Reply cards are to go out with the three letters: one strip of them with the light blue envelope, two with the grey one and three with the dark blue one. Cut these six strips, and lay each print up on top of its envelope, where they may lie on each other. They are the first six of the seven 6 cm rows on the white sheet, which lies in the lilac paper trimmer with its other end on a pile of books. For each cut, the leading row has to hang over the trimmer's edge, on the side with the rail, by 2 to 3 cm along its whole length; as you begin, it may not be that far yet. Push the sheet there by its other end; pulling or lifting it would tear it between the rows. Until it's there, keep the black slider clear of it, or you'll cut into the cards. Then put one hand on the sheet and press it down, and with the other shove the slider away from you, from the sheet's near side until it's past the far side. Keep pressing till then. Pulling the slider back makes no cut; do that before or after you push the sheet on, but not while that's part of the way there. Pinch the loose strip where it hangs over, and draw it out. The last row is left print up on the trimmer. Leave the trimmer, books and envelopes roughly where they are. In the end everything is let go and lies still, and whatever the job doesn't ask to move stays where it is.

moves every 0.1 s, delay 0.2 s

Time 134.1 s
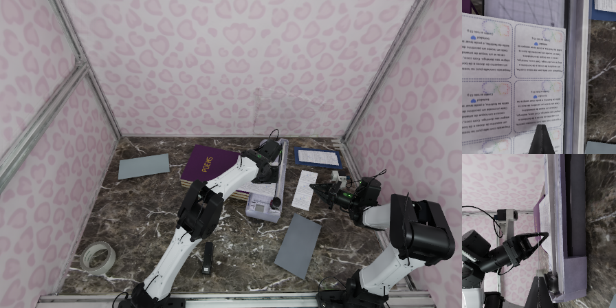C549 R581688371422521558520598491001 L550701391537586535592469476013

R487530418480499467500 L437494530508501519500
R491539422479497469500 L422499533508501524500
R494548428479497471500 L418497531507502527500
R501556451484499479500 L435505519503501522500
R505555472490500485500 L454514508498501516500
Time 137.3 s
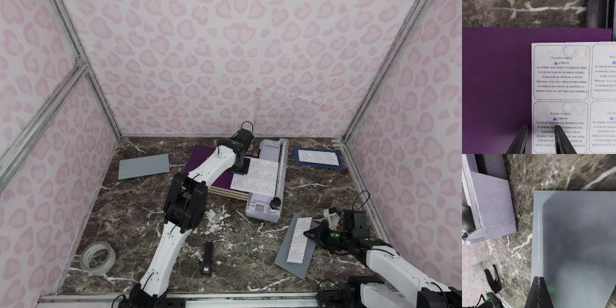C549 R574711336441568544563572472013 L517707403512592537597497475025

R515488474491498504505 L505549466482503505500
R522471481499496503514 L506549466482503505500
R523459487506492502512 L507549466483503505500
R519458496514486497506 L508549466483504505500
R514462503519483493500 L508549467484504505500
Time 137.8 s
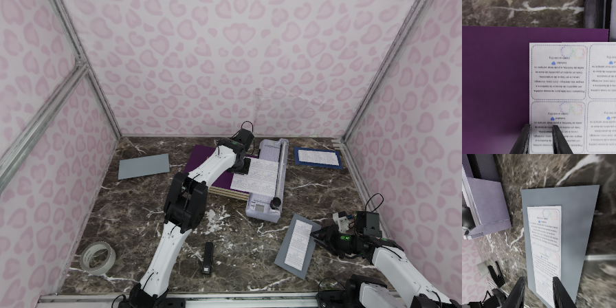C549 R585703334442567546561573471035 L518707403513592537597496476024

R503476500514484494500 L507549468484504505500
R497488497507489497500 L505550469484503505500
R496495496502494500500 L505550469484503505500
R497496497500496501500 L505550469484503505500
R497496498 L506550469484503506500
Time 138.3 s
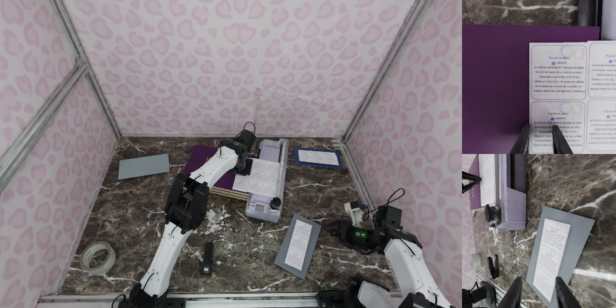C549 R587696335440564548569572490035 L519707402513592537597496475024

R498496498 L506550470485504506500
R499495500 L505551470485504506500
R499496501 L503551471484504506500
R500498501 L502550471484503506500
L501550471484503506500
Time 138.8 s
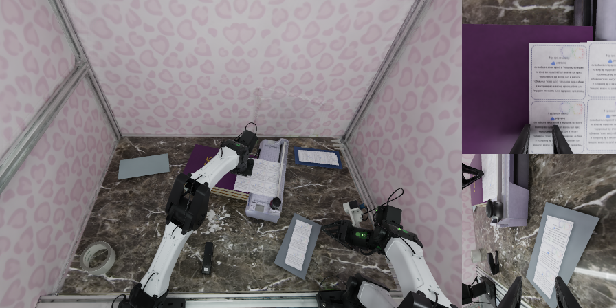C549 R587695334439563547569572492035 L521707402513592537597496475024

L501550471484503506500
L501550471484503506500
L501550471484503506500
L501550471484503506500
L502550471484503506500
L503551471485503506500
L504551471485503506500
L505551471485503506500
L505551471485503506500
L505551471485503506500
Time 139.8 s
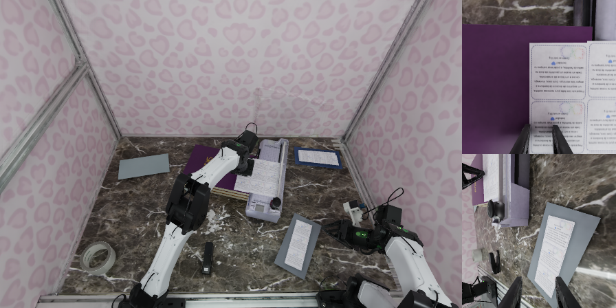C549 R587695334438563547568573492035 L521707402513592537597496475024

L505551471485503506500
L505551471485503506500
L505551471485504506500
L505551471485504506500
L505551471485504506500
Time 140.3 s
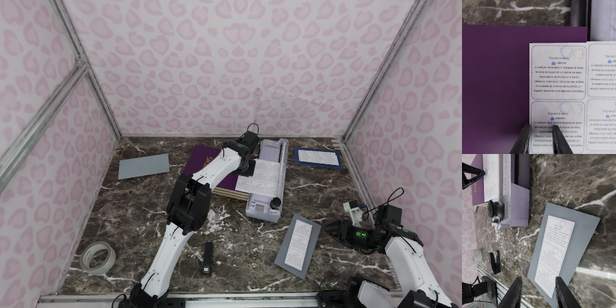C549 R587695334438563547568573492035 L523707401513592538597496475024

L505552471485503507500
L505552471485503507500
L505552471486503506500
L506552471486503506500
L507552471486504506500
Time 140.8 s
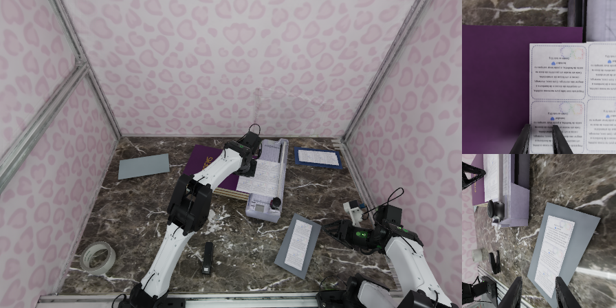C549 R587695334438563547568573492035 L524707401513591539597497475024

L509553470486504506500
L510553469486504506500
L511554469486503506500
L511554470486503506500
L509554470486503507500
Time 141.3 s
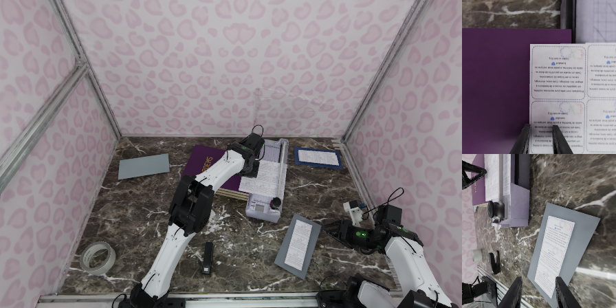C549 R587695334438563547568573492035 L527707401514590541597497474024

L507554471486503507500
L505554471486503507500
L504554471485503507500
L503555471485503507500
L501555472484503507500
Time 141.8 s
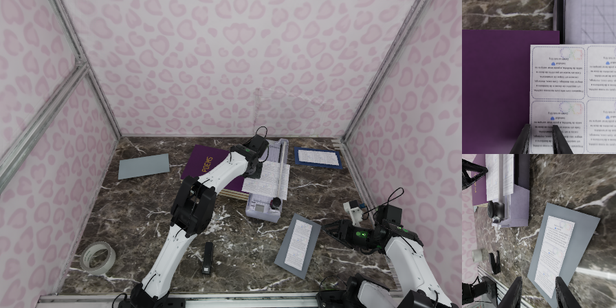C549 R587695334438563547568573492035 L529707400514589543597497475024

L501554472484503507500
L501554472484504507500
L501554471484504507500
L500554471484504507500
L500554471484504507500
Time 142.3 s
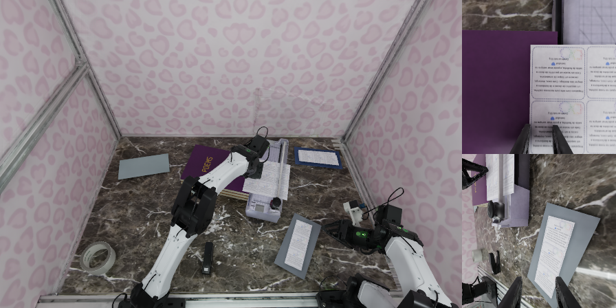C549 R587695334438563547568573492036 L530707400514589543597497475024

L500554471484504507500
R497496509508497498507 L502555471485504507500
R495493518516493496507 L504555471485504507500
R484488528528485493511 L505555470485504507500
R473486532536478491508 L505555470485503507500
R464487533541472490511 L503555470485503507500
R462485534545470490507 L502555471485503507500
R462487534546469489511 L497544479487502507500
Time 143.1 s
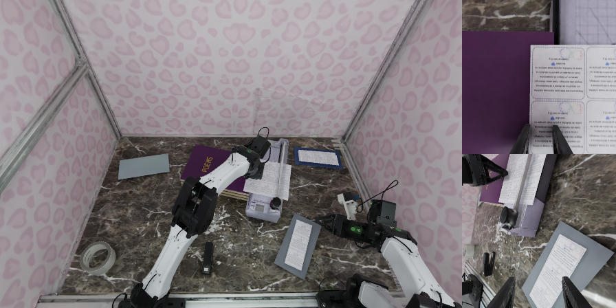C549 R579692344432552551571563530053 L531707400514589544597497475024

R461487532547469489508 L492532487490500507500
R461487531547468488512 L495509491494500503500
R461488530548468488508 L499486495499500500500
R462488531545472489500 L501474496501501498500
R463487532544476490500 L502462498503501496500
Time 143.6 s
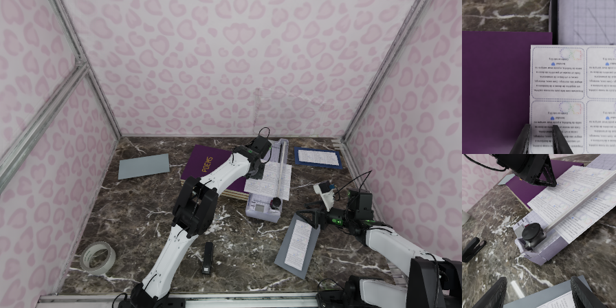C549 R564692354418540542555531578070 L531707400513589544597498475024

R463494524534483493494 L509461497503501493476
R464502518524489495494 L516463496503501490475
R470509510514494497492 L529474491499501485491
R476512508508498498500 L542483485495501480500
R486509506505500499500 L551488481492502477500
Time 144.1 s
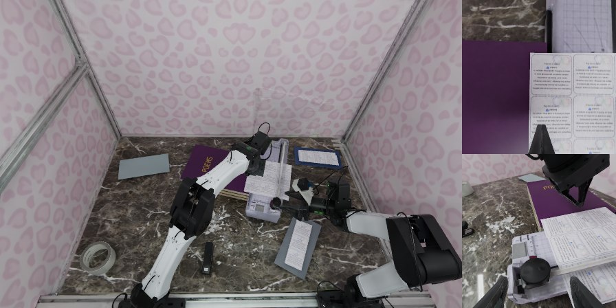C549 R551694360413535534538505592063 L533699399519587545597492475000

R492507503502501499500 L555489480491502476500
R497503502 L544501486493502483500
R498502501 L532515491494502490500
R497503500 L519531495493502497500
R497503500 L510544497492501501500
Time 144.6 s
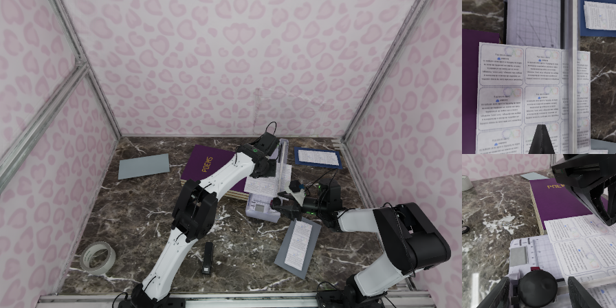C549 R549697362413534534537502593061 L548696393537584538592470476000

R497503500 L504546494491501504500
R498503500 L499541490491501505500
R500503500 L497533489492501505500
R500502499 L495531486491501505500
R500502498 L490540482488501508500
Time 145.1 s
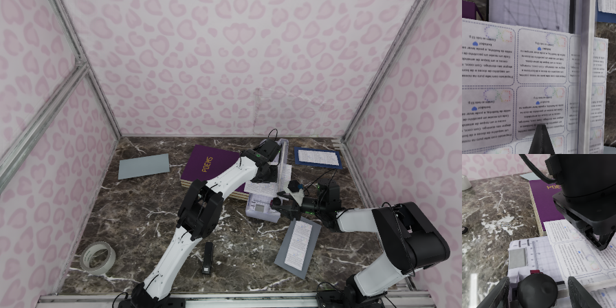C549 R548697362413534535538501593061 L549706392535587533593471477000

R500502498 L486549477486501510500
R500502498 L472571461478500518500
R501502498 L457595445469500526500
R501502498 L449605436465500529500
L441615426461500533500
L442614426461501533500
L442612427461501532500
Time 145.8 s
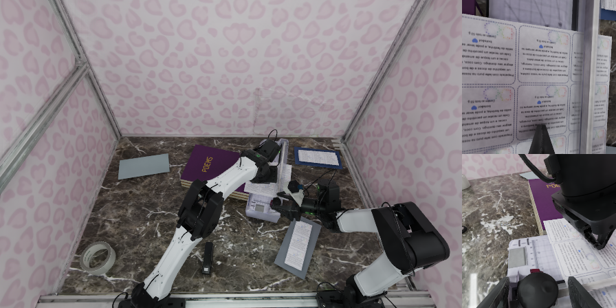C549 R548697362413535535538501592061 L548706392535588533593471478000

L443610428462501532500
L443611427462500532500
L443610428462500532500
L443610428462500532500
L443610428462501532500
L443611428462501532500
R499500499500500500472 L443610428462501532500
R499500499500499500472 L443610428462500532500
R501501504499499500485 L443610428462500532500
R502502509498499500495 L443611428462501532500
R506502528497498501495 L443610428462501532500
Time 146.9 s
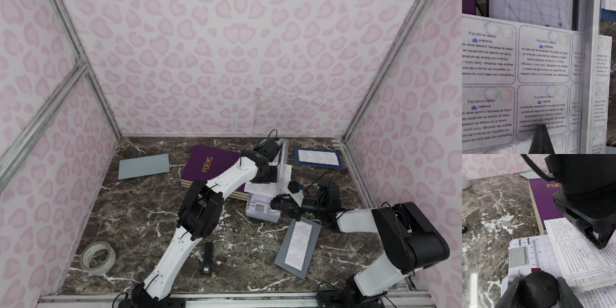C549 R548697362413535535538502592038 L548706392535588533593471478000

R509503545495498501495 L443610428462501532500
R513504562495498500505 L443611428462500532500
R515505568494498500500 L443611428462500532500
R515505570493498500500 L443610428462501532500
R516506571493499500500 L443610428462501532500
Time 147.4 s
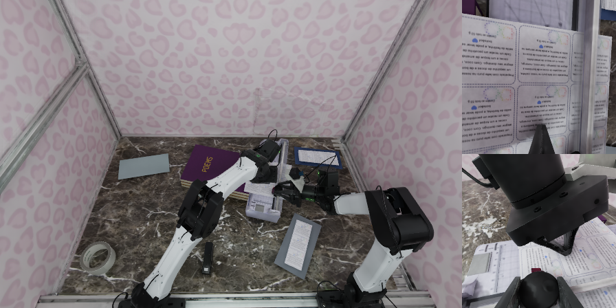C549 R553697382413534535538501592038 L548706392535588533593471478000

R515506570493499500500 L443610428462501532500
R516506570493499500500 L443610428462500532500
R515506566494499500500 L443610428462500532500
R513505561495500500500 L443610428462501532500
R509503542497500499500 L443610428462501532500
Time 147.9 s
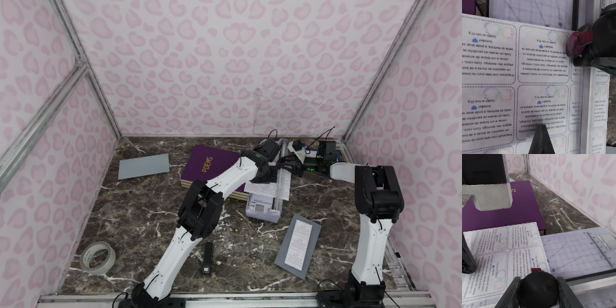C549 R561697415413534535538501592038 L548706392535588533593471478000

R505502528499500499500 L443610428462501532500
R500500510501500499500 L443611428462500532500
R498497502504500499500 L443610428462500532500
R492495477506501499500 L443610428462501532500
R487492456507501498500 L443610428462501532500
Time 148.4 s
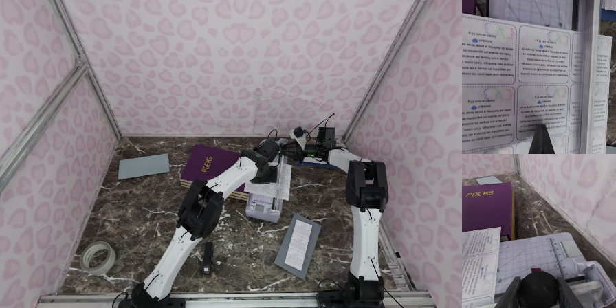C549 R563697427413533535538501592038 L548706392535588533593471478000

R480492429506502497500 L443610428462501532500
R478492419506502497500 L443610428462501532500
R476493413506502497500 L443610428462500532500
R476493413506503498500 L443610428462500532500
R476495414504503498500 L443611428462501532500
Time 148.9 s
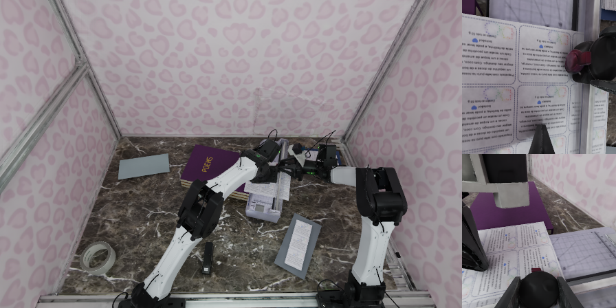C549 R556697397413533535538501593038 L548706392535588533593471478000

R475496414503502499500 L443610428462501532500
R482498433501502499500 L443610428462501532500
R488499449499501499500 L443610428462501532500
R494500474498500499523 L443610428462500532500
R498501487496499499523 L443610428462500532500
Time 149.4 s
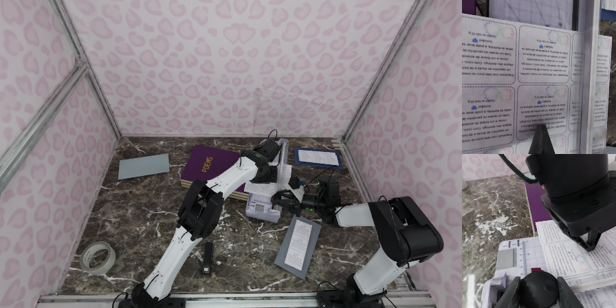C549 R548697361413534535538501593042 L548706392535588533593471478000

R506495494495499500513 L443610428462501532500
R513488495495498502500 L443610428462501532500
R522480501491499508500 L443610428462501532500
R528473508488500513500 L443610428462501532500
R530477521478502521493 L443610428462501532500
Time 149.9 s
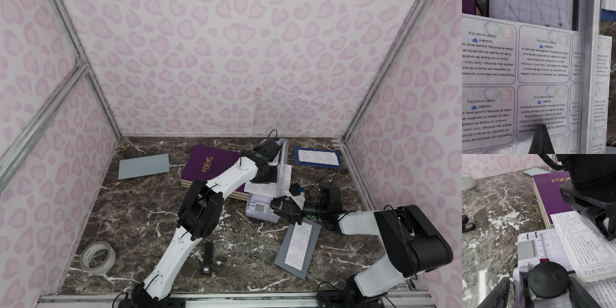C549 R552697359412535533538511592060 L548706392535588533593471478000

R529484529468503527493 L443610428462500532500
R529494536459504531492 L443610428462500532500
R530497538455505533495 L443610428462501532500
R531493540456507534494 L443610428462501532500
R531490541457508534500 L443610428462501532500
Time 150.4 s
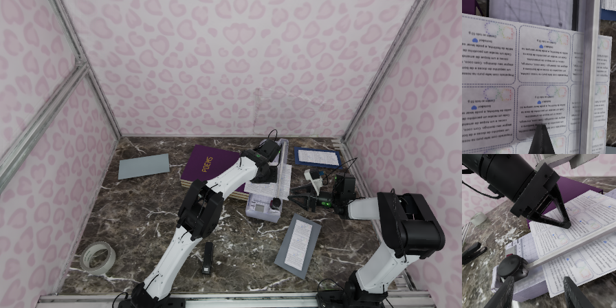C549 R565696372407521532538554575049 L548706392535588533593471478000

R527495541456508533500 L443610428462501532500
R523499542455508532500 L443610428462501532500
R511506543457508528490 L443611428462501532500
R502513544459508525490 L443610428462501532500
R489511534468506519489 L443610428462501532500
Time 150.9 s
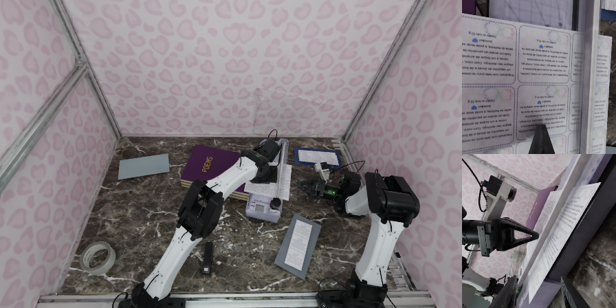C549 R575703388407503538513596523039 L548706392535588533593471478000

R479505525479505512494 L443610428462501532500
R475496514490502507500 L443610428462501532500
R479494511497502503500 L443610428462501532500
R491496509500503502500 L443610428462501532500
R498498509501503501500 L443610428462501532500
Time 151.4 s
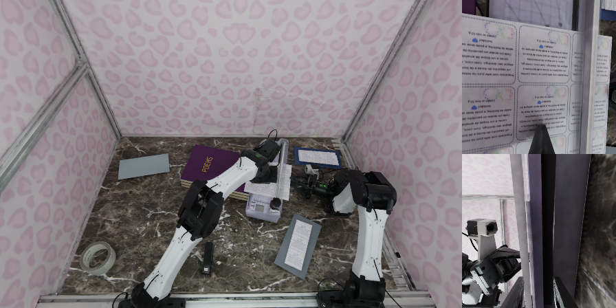C549 R567706393407501537500600498031 L548706392535588533593471478000

R501498508501503500500 L443610428462501532500
R501498508502503500500 L443610428462500532500
R501497508502503500500 L443610428462501532500
R501497508502503500500 L443610428462501532500
R501498507502502500500 L443610428462501532500
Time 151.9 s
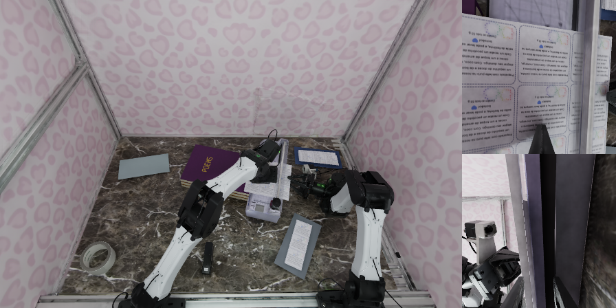C549 R567706394408501539499600497031 L548706392535588533593471478000

R500499504 L443610428462501532500
L443610428462501532500
L443610428462501532500
L443610428462501532500
L443610428462500532500
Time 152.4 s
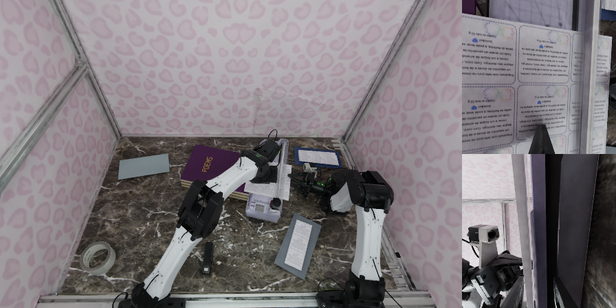C549 R567706396408500540499600498031 L548706392535588533593471478000

R499500499500500500469 L443610428462501532500
R500500499500500500469 L443610428462501532500
R502500499500500500489 L443610428462501532500
R504504498 L443610428462501532500
R514504497 L443610428462501532500
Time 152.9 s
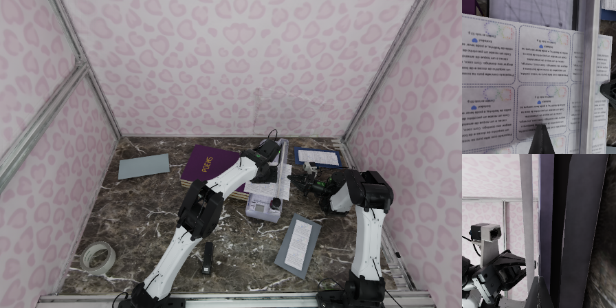C549 R567705396408499540500600501001 L548706392535588533593471478000

R524504495 L443610428462500532500
R538501493497502499500 L458588446471500524500
R548499491496503499500 L472565465479500517500
R544489481495507497500 L480548475485500512500
R537479473494509495500 L487533485490500508500
R518465458495510490500 L492517490494500505500
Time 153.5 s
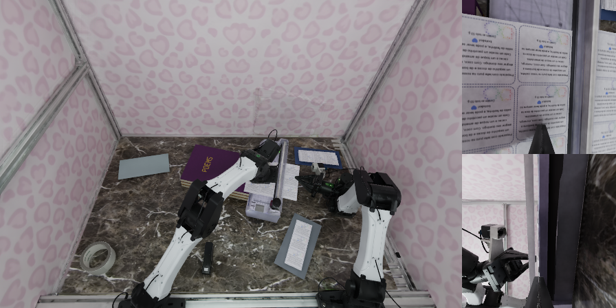C549 R581706393411502546500600495001 L548706392535588533593471478000

R504455452498510486500 L497500494498500502500
R495466442496509482500 L497480495501500499500
R493484438492509480500 L498460498504500497500
R491505435488507477500 L493460502506500499537
R490517431484506475500 L489464507508500502537
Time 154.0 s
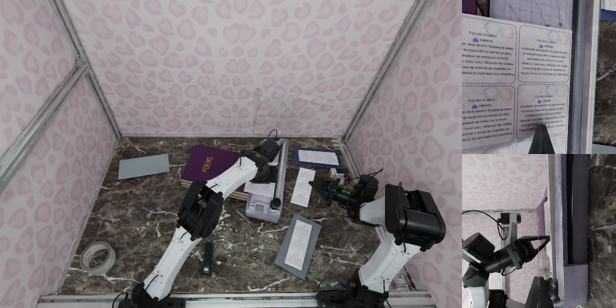C549 R582687373420518557518598493001 L548703391536587534593471478006

R487524425482502471500 L477477515511500509524
R488528420480499468500 L466489521512500517500
R491537423480497469500 L457494525513500522500
R494546427479496471500 L451494528513499524500
R499554449483498478500 L460503521508499519500
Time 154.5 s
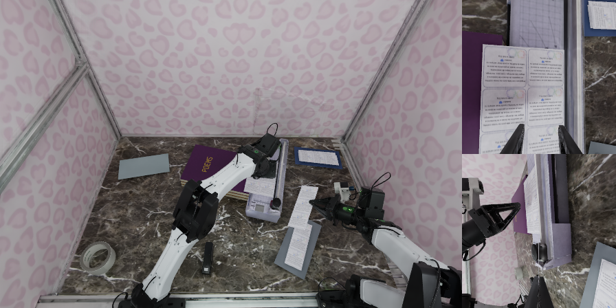C549 R575687352432547556547587485001 L542697396528586544595482475036

R504553470490500485500 L472514513503499515500
R507544485495501491500 L483526505498500511500
R505532492498500495500 L490538500495501510500
R502516498501499497500 L490545495492501509500
R500507499503499498500 L489548490489501510500
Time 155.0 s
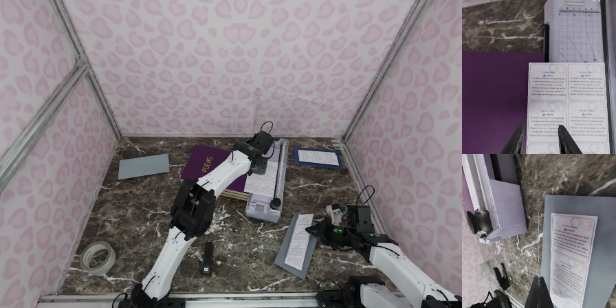C549 R575707337441568544562572470001 L533698401515585550597498475036

R500502499503498499500 L488542488489501509500
R500500498503498500500 L488537487490501508500
L488534486490501508500
R499499498 L488536485489501508500
R499499498 L483546478485502510500
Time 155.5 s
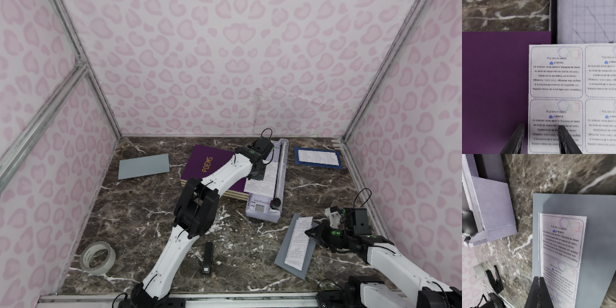C549 R575709338442569544563572471001 L531707399510589545597501475036

R499499498 L479556470481502512500
R499499498 L480556471481502512500
R499498499 L480555472482502512500
R499498500 L480555472482502512500
L480555472482502512500
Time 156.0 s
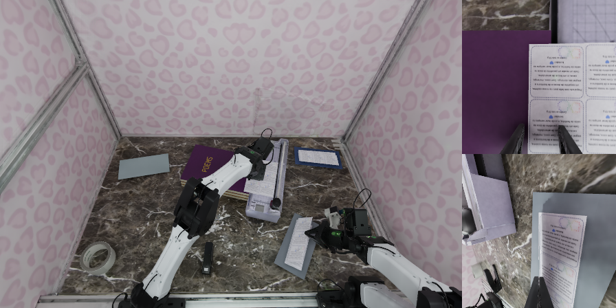C549 R575709337442569544564572472001 L531707399510589545597501475037

L480555472482502512500
L480555472482502512500
L481554472482502512500
L481555472482502512500
L480555472482502512500
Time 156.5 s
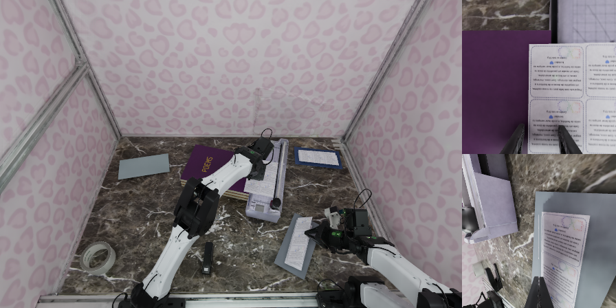C549 R575709337441568544564572473001 L531707399510589545597501475037

R500501501 L480555472482502512500
R500504500 L480555472482502512500
R500506499 L480555472482502512500
R501507492496500501520 L480555472482502512500
R501506487493500502520 L481555472482502512500
R508497481491499503518 L481555472482502512500
R514488474490498505500 L480555472482502512500
R522472483496498506516 L480555472482502512500
